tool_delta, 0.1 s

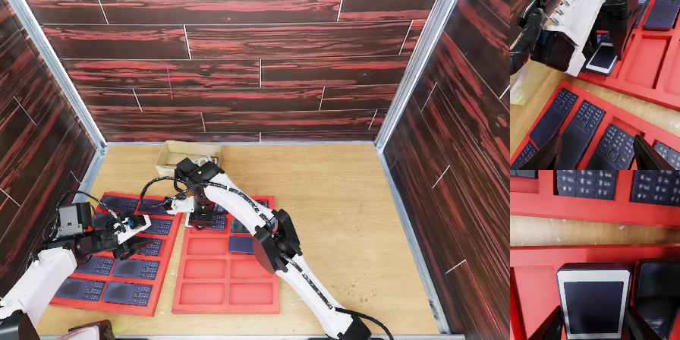R -180 815 464, -23 97 2, 1 -2 100, 53. L -324 753 391, 59 61 52, 41 34 -85, 65. Camera 879, -1 77 63, 100 1 0

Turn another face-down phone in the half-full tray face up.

R500500501500500500460 L500500500500500500499
